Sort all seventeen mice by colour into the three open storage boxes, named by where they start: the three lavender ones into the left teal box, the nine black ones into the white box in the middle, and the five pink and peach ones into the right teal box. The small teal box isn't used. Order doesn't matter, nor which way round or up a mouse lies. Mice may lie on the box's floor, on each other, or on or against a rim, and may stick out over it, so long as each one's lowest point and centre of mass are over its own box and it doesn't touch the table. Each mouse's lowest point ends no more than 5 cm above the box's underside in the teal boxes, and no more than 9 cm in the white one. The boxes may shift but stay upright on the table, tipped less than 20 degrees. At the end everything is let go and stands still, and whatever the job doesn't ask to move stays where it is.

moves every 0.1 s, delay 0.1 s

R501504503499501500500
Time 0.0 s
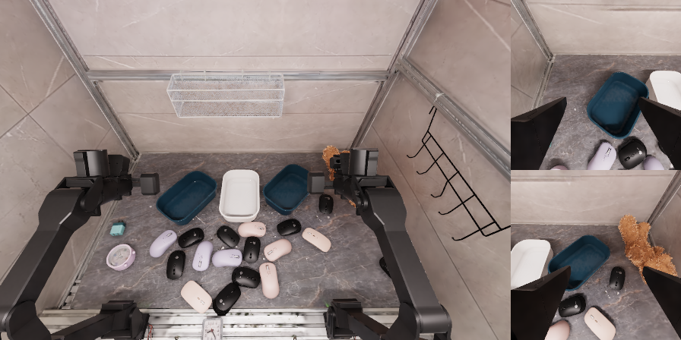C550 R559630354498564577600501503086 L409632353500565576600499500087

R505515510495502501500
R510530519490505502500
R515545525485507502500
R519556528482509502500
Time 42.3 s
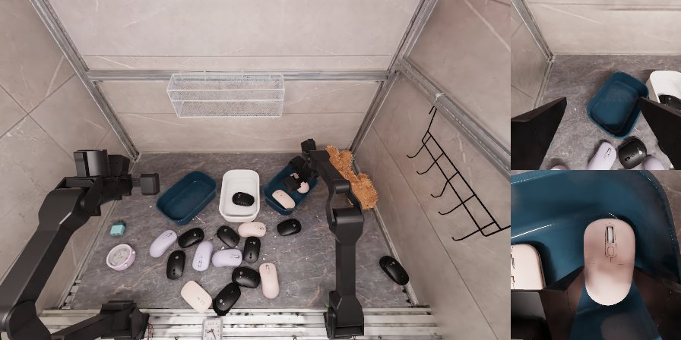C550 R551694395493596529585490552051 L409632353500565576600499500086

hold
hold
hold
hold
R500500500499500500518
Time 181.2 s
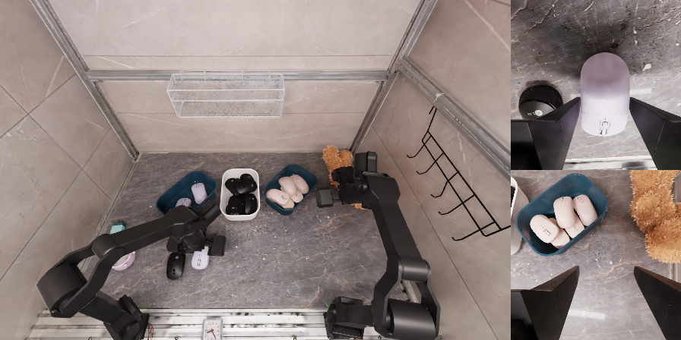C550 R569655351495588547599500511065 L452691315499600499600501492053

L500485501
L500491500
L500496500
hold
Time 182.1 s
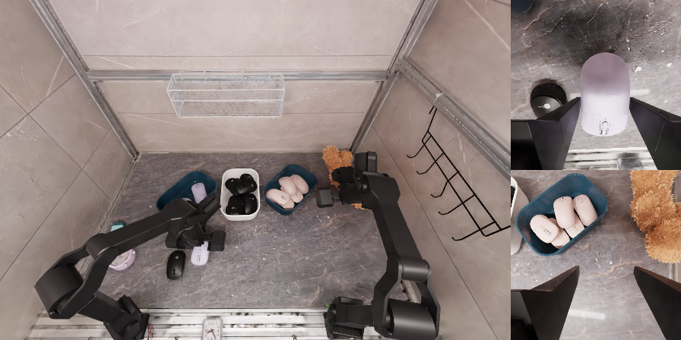C550 R569655351495588547599500511065 L453686318500600500600500496052

L496486544501484499490
L492484551502482498490
L487484556502480498490
L481485557502478498490
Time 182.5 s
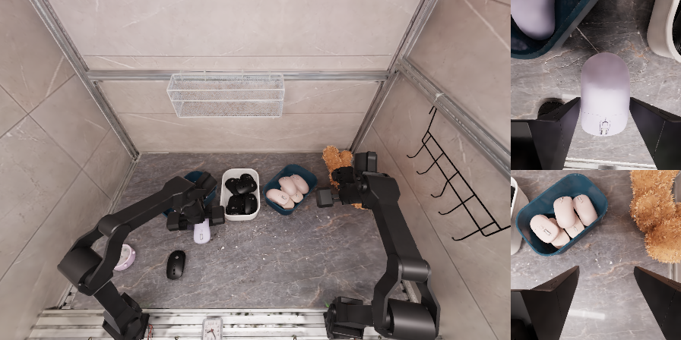C550 R569655351495588547599500511065 L451680336501600502598499518052

L476487556502478499490
L472489553502479499490
L469490548502481499490
L469493540502483499490
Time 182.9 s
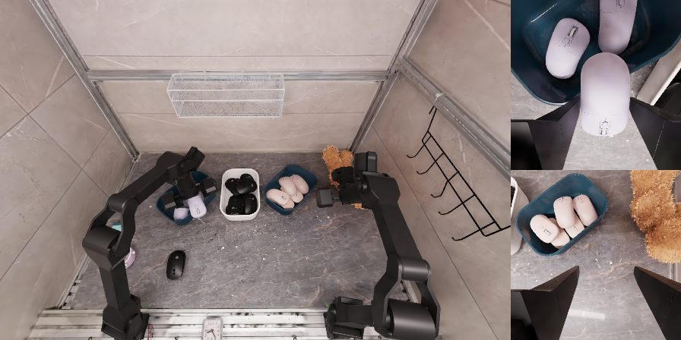C550 R569655351495588547599500511065 L441676358502600505589496546052

L473494532502485498490
L479497523502489499490
L486498513501493500490
L495499505
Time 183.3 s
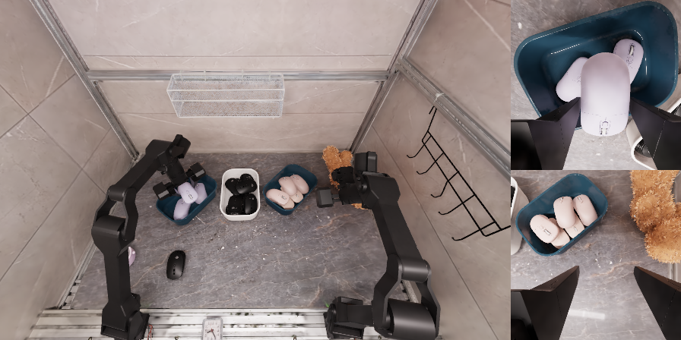C550 R569655351495588547599500511065 L431674370502600508578494562052

hold
hold
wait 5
L500513501498500500490
L500538501494501501490
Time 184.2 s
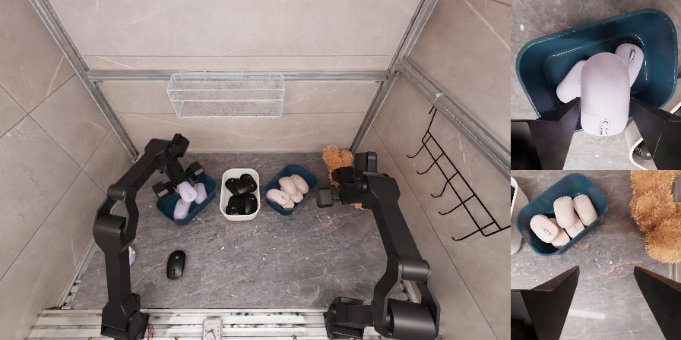C550 R569655351495588547599500511065 L430675370501600507577494563052

L500547499492501501490
L500528499495500501490
L501506499
L500499500
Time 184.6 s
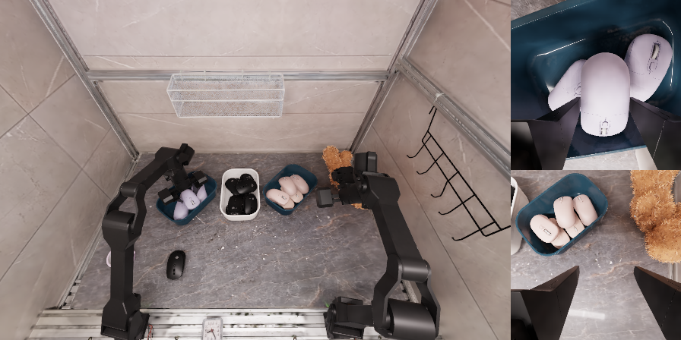C550 R569655351495588547599500511065 L430688370500600500578500563052

hold
hold
hold
hold
L500500500500500500518
